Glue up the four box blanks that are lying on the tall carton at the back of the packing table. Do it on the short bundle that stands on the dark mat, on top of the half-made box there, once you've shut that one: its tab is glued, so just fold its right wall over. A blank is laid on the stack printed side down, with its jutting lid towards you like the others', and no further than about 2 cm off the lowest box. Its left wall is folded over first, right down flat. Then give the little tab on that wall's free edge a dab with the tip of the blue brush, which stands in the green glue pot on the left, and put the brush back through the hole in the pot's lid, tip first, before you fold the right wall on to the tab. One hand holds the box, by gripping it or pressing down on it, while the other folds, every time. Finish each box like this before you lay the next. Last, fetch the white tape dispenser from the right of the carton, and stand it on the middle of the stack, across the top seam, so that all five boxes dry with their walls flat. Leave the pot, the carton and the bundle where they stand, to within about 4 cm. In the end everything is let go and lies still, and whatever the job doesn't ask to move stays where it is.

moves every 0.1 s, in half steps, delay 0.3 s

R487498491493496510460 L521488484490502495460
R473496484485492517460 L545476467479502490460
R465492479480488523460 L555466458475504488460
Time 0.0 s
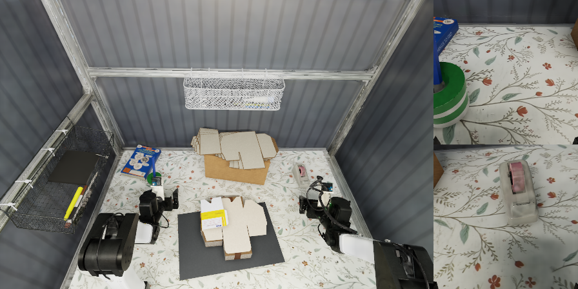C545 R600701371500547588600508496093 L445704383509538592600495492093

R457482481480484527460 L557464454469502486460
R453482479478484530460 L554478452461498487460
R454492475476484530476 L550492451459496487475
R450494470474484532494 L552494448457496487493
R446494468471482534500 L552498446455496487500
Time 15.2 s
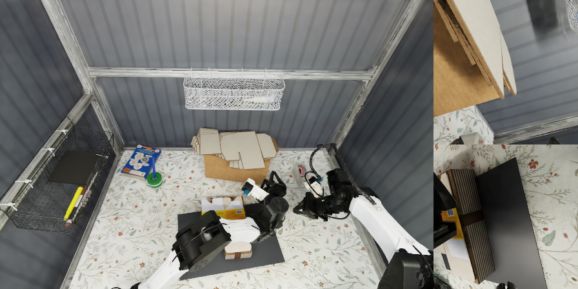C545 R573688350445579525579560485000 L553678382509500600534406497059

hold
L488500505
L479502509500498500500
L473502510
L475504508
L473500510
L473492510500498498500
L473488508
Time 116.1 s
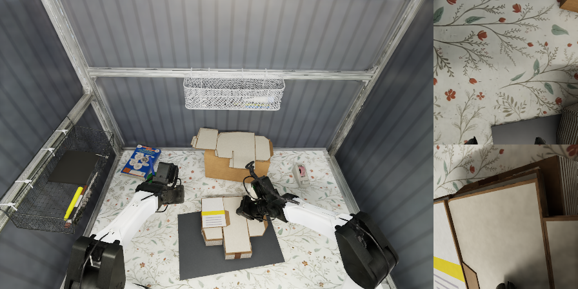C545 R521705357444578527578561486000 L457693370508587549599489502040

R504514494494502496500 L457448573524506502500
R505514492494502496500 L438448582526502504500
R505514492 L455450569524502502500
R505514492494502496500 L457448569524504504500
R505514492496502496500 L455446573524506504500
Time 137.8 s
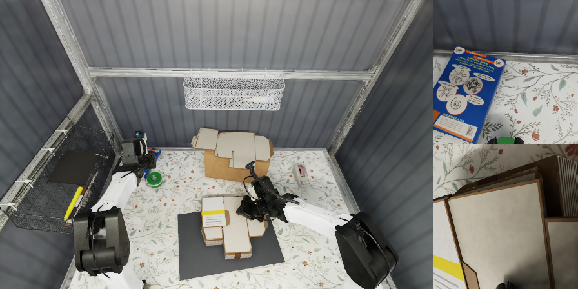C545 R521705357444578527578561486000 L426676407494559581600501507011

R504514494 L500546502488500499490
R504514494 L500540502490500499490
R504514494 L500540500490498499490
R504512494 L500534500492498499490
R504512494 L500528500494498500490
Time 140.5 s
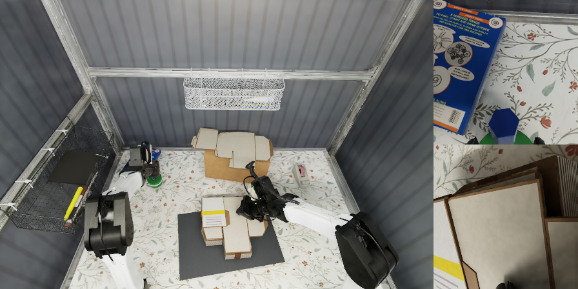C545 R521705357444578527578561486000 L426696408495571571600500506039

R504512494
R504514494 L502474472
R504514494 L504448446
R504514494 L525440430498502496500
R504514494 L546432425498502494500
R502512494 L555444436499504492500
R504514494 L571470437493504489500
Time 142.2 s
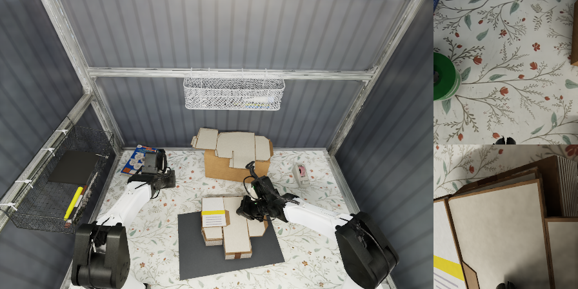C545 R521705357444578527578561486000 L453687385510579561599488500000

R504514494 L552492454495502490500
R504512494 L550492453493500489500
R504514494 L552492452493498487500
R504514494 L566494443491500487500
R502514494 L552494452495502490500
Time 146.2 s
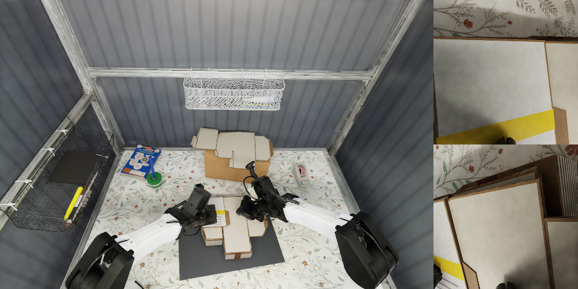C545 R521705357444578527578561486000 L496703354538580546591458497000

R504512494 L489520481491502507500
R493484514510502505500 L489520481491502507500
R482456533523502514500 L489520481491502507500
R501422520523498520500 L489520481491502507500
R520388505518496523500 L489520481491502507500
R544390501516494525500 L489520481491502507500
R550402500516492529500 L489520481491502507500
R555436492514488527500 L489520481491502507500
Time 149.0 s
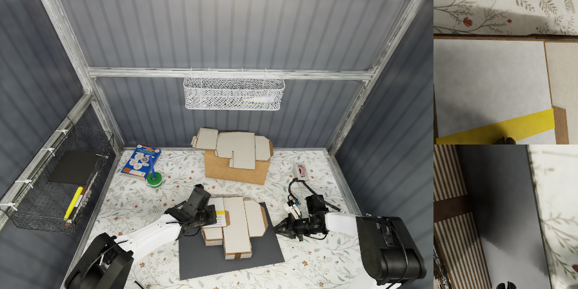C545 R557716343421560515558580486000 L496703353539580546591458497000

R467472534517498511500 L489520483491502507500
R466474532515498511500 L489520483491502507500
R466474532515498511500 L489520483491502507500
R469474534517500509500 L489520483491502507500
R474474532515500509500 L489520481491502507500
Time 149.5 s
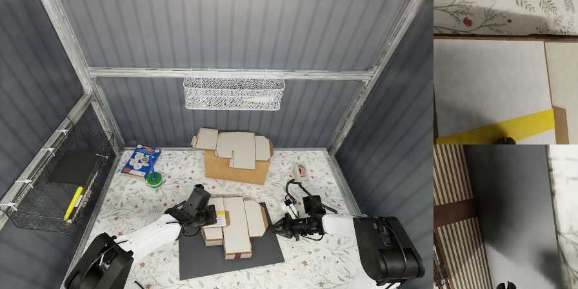C545 R553716344420559515557581488000 L496703353539580546591458497000

R480474533515500509500 L489520483491502507500
R483474535518500507500 L489520483491502507500
R485474535518498507500 L489520483491502507500
R486474533518498507500 L489520483491502507500
R486474533518498507500 L489520483491502507500
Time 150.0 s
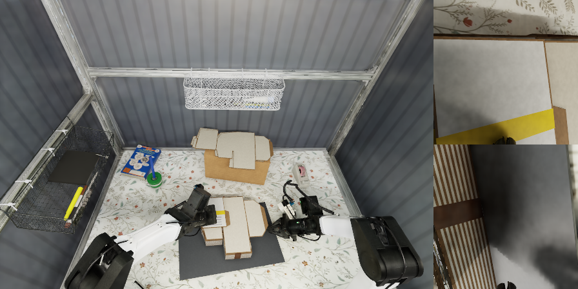C545 R551716344420558516556582488000 L496703353539580546591458497000

R486476531516498507500 L489520483491502507500
R488478527514498507500 L489520483491502507500
R490482521510498505500 L489520481491502507500
R495488512506498504500 L489520483491502507500
R498494504 L489520483491502507500
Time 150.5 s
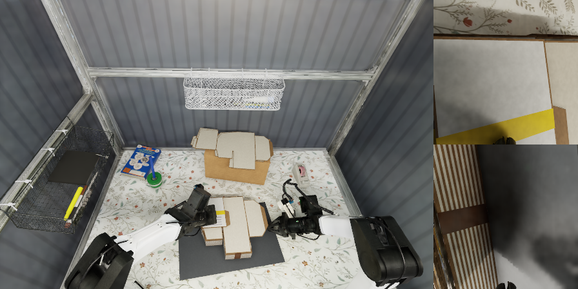C545 R550715346419556518555583492000 L496703353539580546591458497000

L489520483491502507500
L489520483491502507500
L489520483491502507500
L489520481491502507500
R486496497 L489520483491502507500
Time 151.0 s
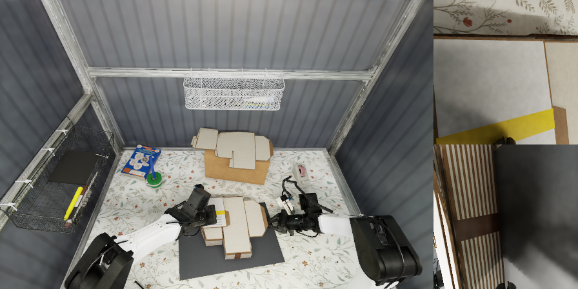C545 R549713348418554519554584494000 L496703353539580546591458497000

R470492496 L489520483491502507500
R468472498 L489520483491502507500
R476452500 L489520483491502507500
R487430509502504494500 L489520481491502507500
R487416511505506492500 L489520483491502507500
R475416508499508480500 L489520483491502507500
R464426499492514467500 L489520481491502507500
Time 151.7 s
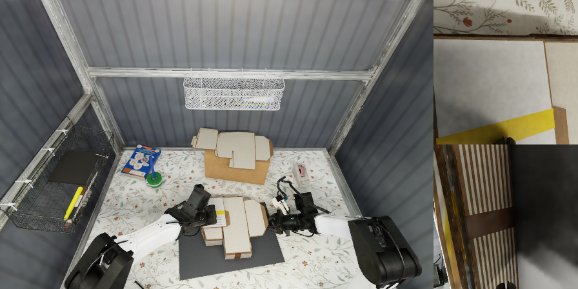C545 R544708347417553516553585494000 L496703353539580546591458497000

R450442498487518457500 L489520483491502507500
R448458502485522453500 L489520483491502507500
R472484502487524459500 L489520483491502507500
R473510508487526459500 L489520483491502507500
R467534514485526459500 L489520483491502507500
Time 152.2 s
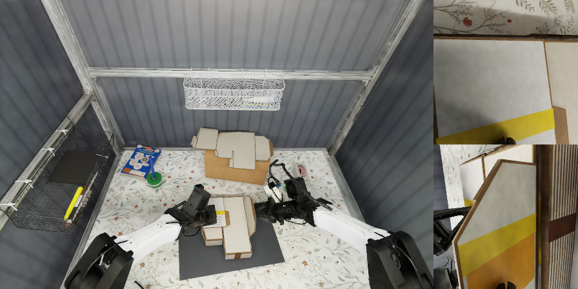C545 R531691349424563517563577496000 L496703353539580546591458497000

R459536519487524459500 L489520483491502507500
R457542519491522461500 L489520483491502507500
R470544522494522466500 L489520483491502507500
R478546520496522468500 L489520483491502507500
R499548512498518476500 L489520483491502507500
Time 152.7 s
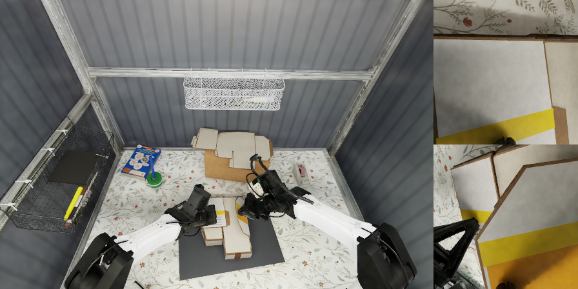C545 R518692350439578516577563487000 L496703353539580546591458497000

R514542507501516482500 L489520483491502507500
R522536504503512488500 L489520483491502507500
R522532502503510490500 L489520483491502507500
R520530499505508492500 L489520483491502507500
R518526501505508492500 L489520483491502507500
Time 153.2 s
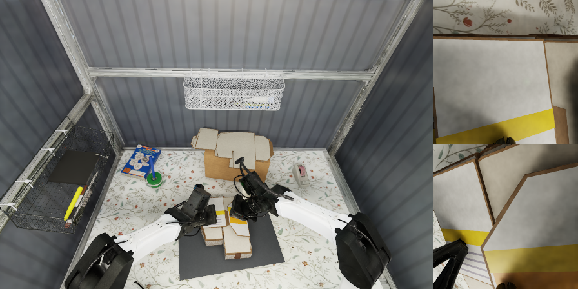C545 R514699351449584516582554481000 L496703353539580546591458497000

R518526501504506494500 L489520483489502507500
R518522501506506494500 L489520483489500507500
R518522501506506494500 L489520483491502507500
R518522501506506494500 L489520483491502507500
R518516501504506494500 L489520483492502505500
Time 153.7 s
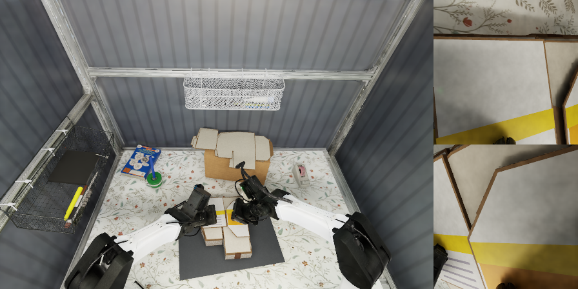C545 R516703349450585516583553480000 L496703353539580546591458497000

R520516497503506492500 L489520483491500507500
R522516498501506490500 L489520483489502507500
R522516496501506490500 L489520483489502507500
R522516496501506490500 L489520483489502507500
R522516496501506490500 L489520483489500507500
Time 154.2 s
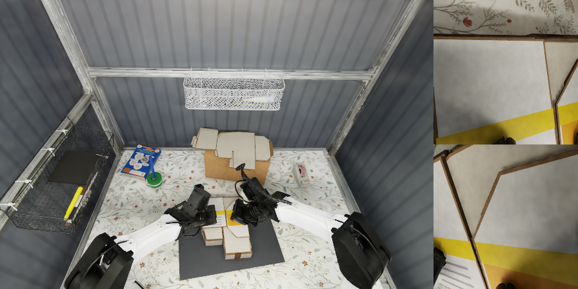C545 R515704350448584518582555481000 L496703353539580546591458497000

R522516496501506490500 L489520483489502507500
R522516498499506490500 L489520483489500507500
R520514497499506490500 L489520483489500507500
R518514497499504490500 L489520483489500507500
R516514495497504492500 L489520483489500507500
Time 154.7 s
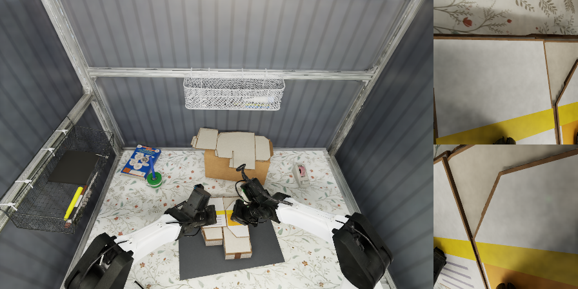C545 R515704350448583519581555481000 L496703353539580546591458497000

R512514495497502492500 L489520483489502507500
R511514493496502494500 L489520483489500507500
R511514493496500494500 L489520483489502507500
R511514493494500496500 L489520483489500507500
R509514493494500496500 L489520483491500507500
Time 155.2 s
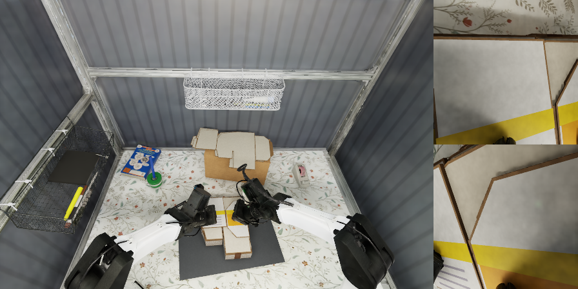C545 R516704350450584521582554481000 L496703353539580546591458497000

R509514493494500496500 L489520483489500507500
R504472494 L493484487498494496500
R502428498498500498500 L495448490507486484500
R514398499 L498416496516478475500
R520368507505498510500 L509384513525474466500
R535378509511496519500 L531380538533472462500
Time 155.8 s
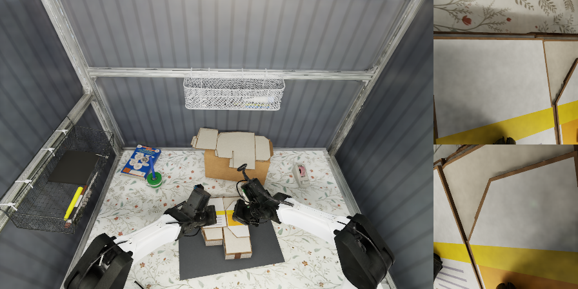C545 R519704349455587519584549478000 L495703351539580545590457498000

R553406510513496521500 L542392551535472462500
R558438504511492519500 L550404558535474464500
R556460496509488519500 L559406566537474463500
R552462496509486521500 L567406573539472461500
R548456499512486523500 L571406575539472461500
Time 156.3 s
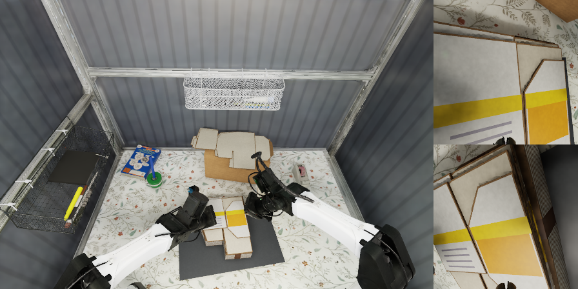C545 R532691350458588523584547474000 L498693349544571555584445505000

R548450501514484525500 L574400580541472459500
R548450501516484525500 L578390584543470455500
R546452503516484523500 L578386582546472453500
R546452501516482523500 L578390580546472451540
R548452503516482523500 L576392580544470451540
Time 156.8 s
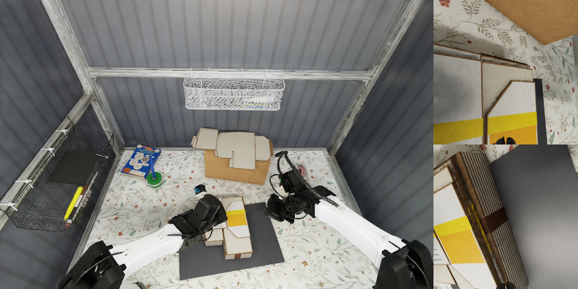C545 R550691348458588522584547472000 L508691356544561566577437508000

R548454503516482523500 L575394578544472451540
R550456502518482521500 L577396576544472449521
R550456502520482522500 L575398574544470449513
R548456501520482522500 L573402569542472449500
R520456507521482520500 L575404570542472447500
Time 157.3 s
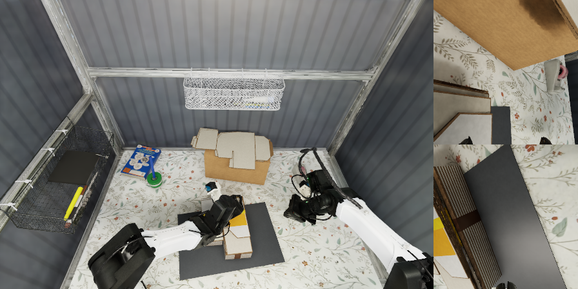C545 R567690347456587523582550471000 L521690364543546578567426507057

R491456509521482520500 L569406567542472447500
R473456516521482520500 L564410563540472449500
R472456520521486520500 L543412545533478456500
R472456522521488518500 L533410539531480458500
R474456524521490518500 L529412536529482462500
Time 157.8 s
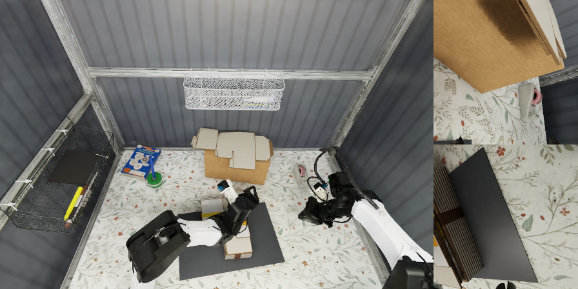C545 R577690344453586522582551474000 L535690374538528588555416502059

R476458522519492515500 L533420537527484464500
R482462521517494513500 L530432530525486466500
R487472517513496511500 L524436526522488470500
R491484509508498507500 L520434524520488469500
R496496504 L520432522520488469500
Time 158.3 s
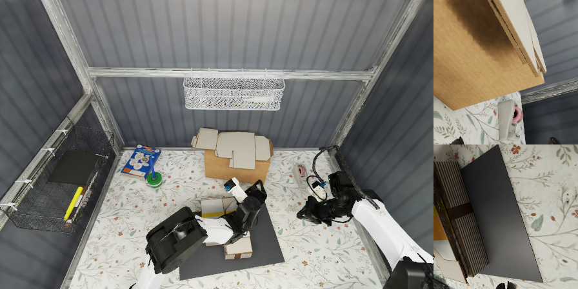C545 R574687346448582524580556480000 L541687378534516593547412498059

L522434522520490469500
L521438520520490471500
L515442515518492475500
L509440513516492477500
L507438511516494477500
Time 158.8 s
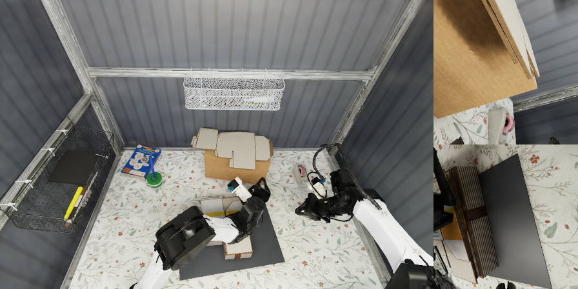C545 R573684347445579527578560483000 L544687381532511594542409496059

L507438511516494477500
L507440511514496479500
L507442511514496479500
L506450506511496481500
L502466504509498487500
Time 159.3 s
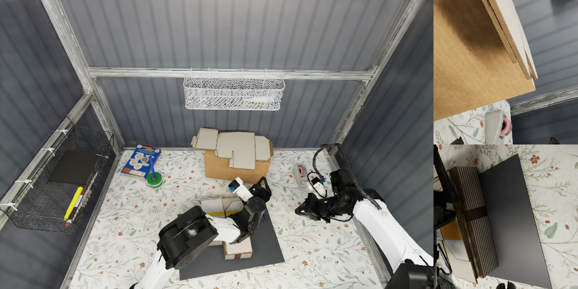C545 R573684347445579527578560483000 L545685381530508595540409495059

L500482502505498492500
L500494500
hold
hold
hold
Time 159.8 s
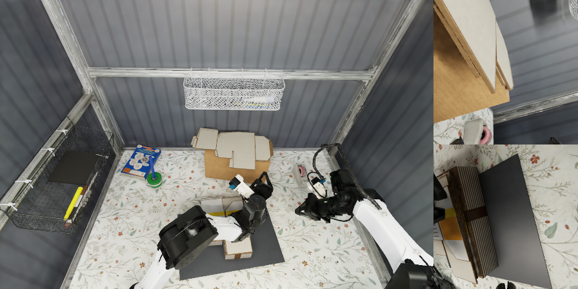C545 R573684347445579527578560483000 L545679382529501596533406491059

hold
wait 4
L495502516495506488495
L488502529492510475495
L485504537488512469500
L479504543488512469500
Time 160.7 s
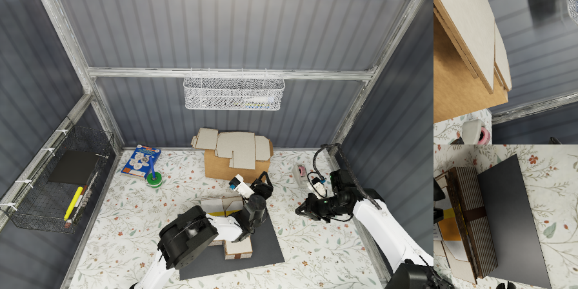C545 R573685347446580527579559483000 L546679382529500596531406491058

L483504537488512471500
L494504522491512479500
L499504514493512483500
L499504514493510485500
L495504518493510483500
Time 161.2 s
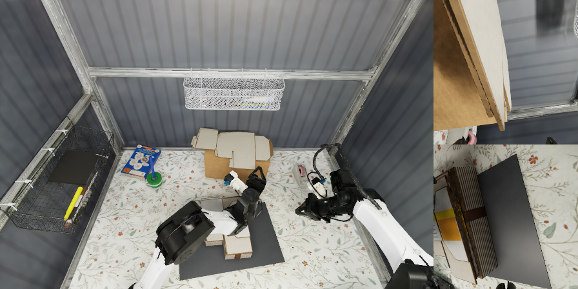C545 R573685347446580527579559483000 L542679389533501594514401496055

L490504521493508483500
L490502523493508483500
L493502520495506488500
L495498514497506492500
L497498508498504496500
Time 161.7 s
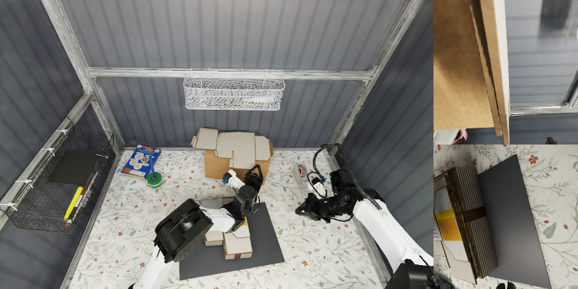C545 R573685347446580527579559483000 L541680391537501593504400500055

L498500506
L498500506
L498500506
L496500506
L498500504
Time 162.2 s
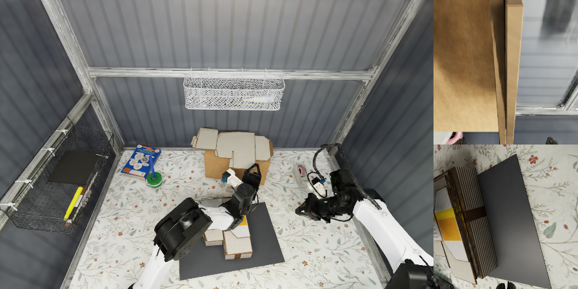C545 R573685347446580527579559483000 L541680392538501592500400501055

hold
hold
hold
L498500500500500500481
L498498500500500500481
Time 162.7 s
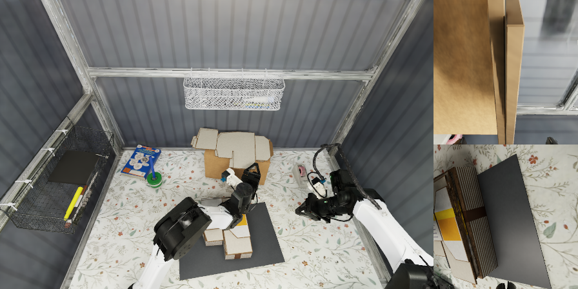C545 R573685347446580527579559483000 L541679393539501592500400501055

L498498500500500500460
L498498500500500500463
L498498500500500500481
hold
hold
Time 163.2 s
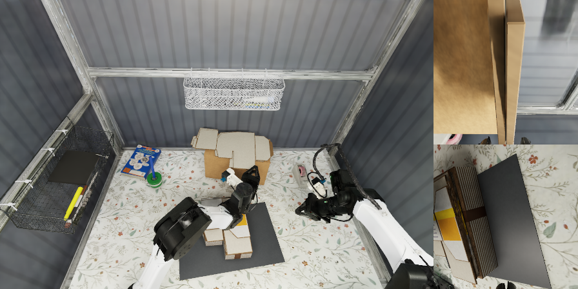C545 R573685347446580527579559483000 L541679393539500592500400501003

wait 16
L500474494502500500499
L505446488504500500499
L506424478506500500499
L508404469510500497499
L504410444512498495499
L502426420512494495499
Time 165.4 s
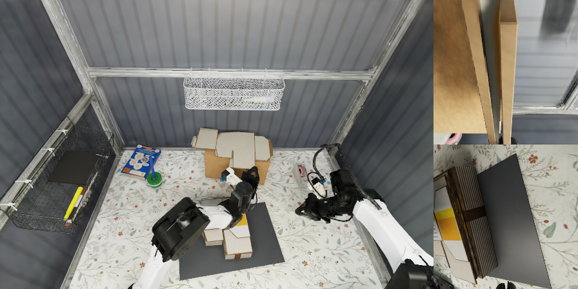C545 R573685347446580527579559483000 L540677393539503592502400503003

L497446408508492497499
L497454436508492497498
L490454441510490495498
L485456437511488493498
L480460420509488493498
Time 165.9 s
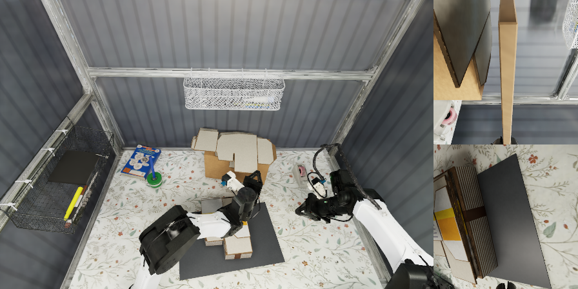C545 R573685347446580527579559483000 L541670378540504591504400503003

L491450435511490491498
L491442435513490487498
L485446433511488487498
L478456420509488489498
L486454439509490489498
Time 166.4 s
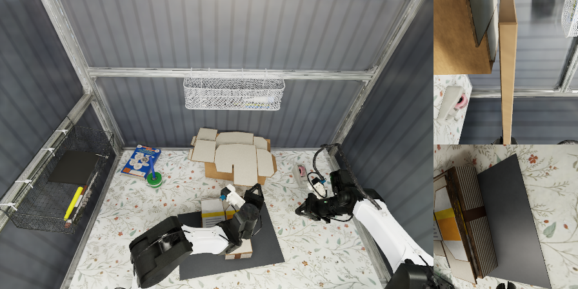C545 R573685347446580527579559483000 L540670365538505593506400503003

L486452439509488487498
L485458435507488486498
L478464420507486488498
L485462437507490488498
L482472441505488486498
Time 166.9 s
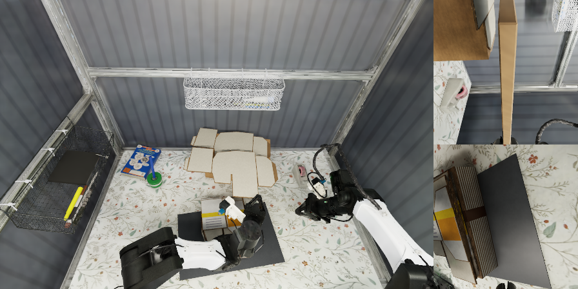C545 R573685347446580527579559483000 L537669352534505594507400503003

L480484440503486488498
L477496426503484488498
L486488441503488486498
L485504459503486486498
L482524469501484486498
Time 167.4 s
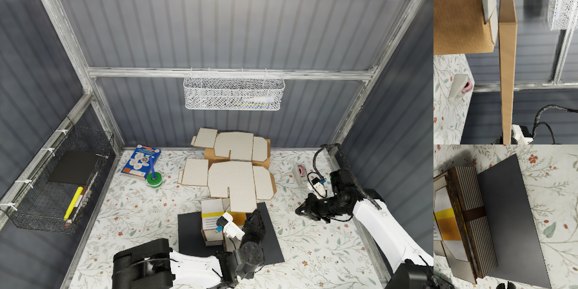C545 R573685347446580527579559483000 L535671337532505595508400502003

L485550463501486488498
L494544468501490490498
L496550474501490490498
L493550479501488488498
L494568473499488488498
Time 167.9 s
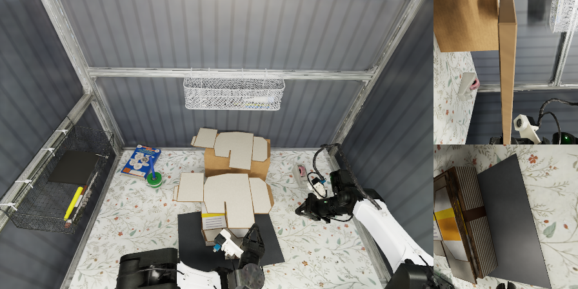C545 R573685347446580527579559483000 L533679329528505596508400503003

L496552478501492490498
L497540484501492488498
L497532490501494486498
L499540490501494488498
L501546490501496490498
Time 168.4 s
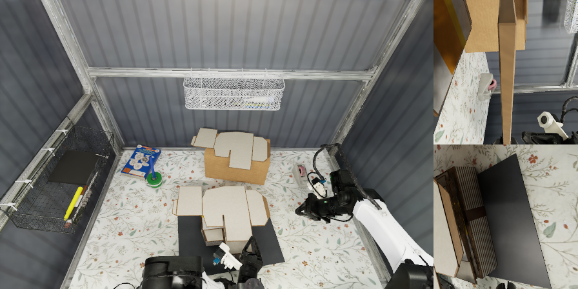C545 R573685347446580527579559483000 L531691325524505597507400503003

R469502508 L501540492501496492498
R441506514 L503534492503496490498
R418508522 L502528494503496490498
R444508522 L502518494503498492498
R448510530500508500500 L505504492503498492498
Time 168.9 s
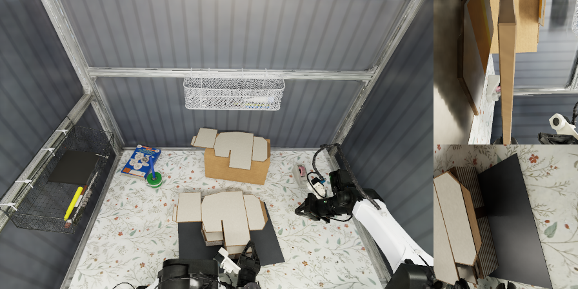C545 R569685347445580525579560484000 L531699325523505597506400504003

R441516536498510498500 L505494492503498492498
R423520537498508498500 L504496494
R441512534500508498500 L505500492
R445504542504510498500 L503502492
R438500548506510498500 L504502494
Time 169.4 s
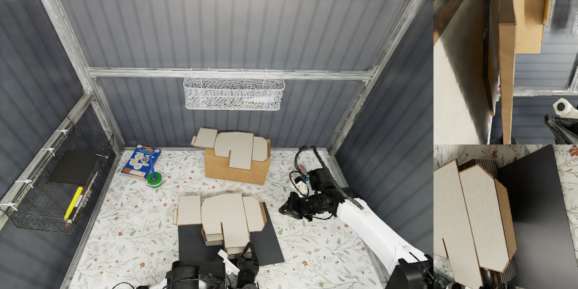C545 R555687348445580523579559484000 L531702325523504597502400504003

R418500550508508501500 L504498498
R437498544508506501500 L504496500
R439498544508508501500
R432496547508508501500
R420498548508508501500
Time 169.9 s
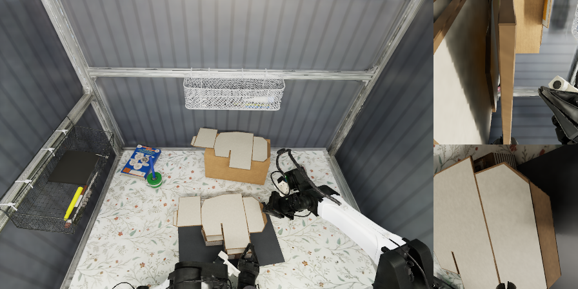C545 R541690351445581522580558483000 L531702324522503597502400503003

R435498541508506501500
R447498540506508500500
R455496539506508500500
R451496539508506501500
R455498533506506500500
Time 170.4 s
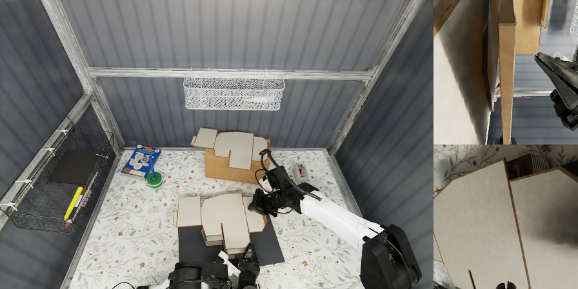C545 R530691355446581523580558483000 L531702324522503597501400502003

R462498529506506500500
R468498530506506500500
R472498528506504500500
R472498528506504500500
R472498528506504500500
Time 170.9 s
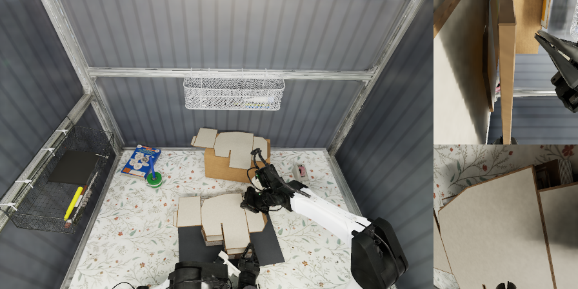C545 R523692357446581523579558482000 L531702324522503597501400502003

R470498526508504501500
R476496524508504501500
R482496523506502500500
R486496523506502500500
R488496523506502500500
